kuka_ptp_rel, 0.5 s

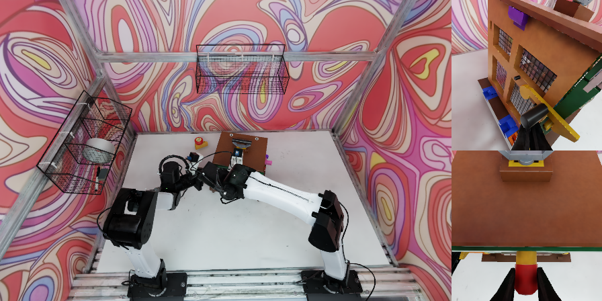R joints 60 117 109 -66 43 66, 323 22 206, 70 -16 -70, -23 -97 0, 23. L joints -9 101 38 43 45 -1, 396 126 134, 56 -79 -24, -74 -61 27, 0. Camera -119 63 905, 63 -1 -77, -2 -100 -1

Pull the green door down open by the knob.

R: GRIP(18.8)
L: PTP_REL {A1 0.02, A2 -0.26, A3 0.04, A4 -0.37, A5 -0.06, A6 -0.01}
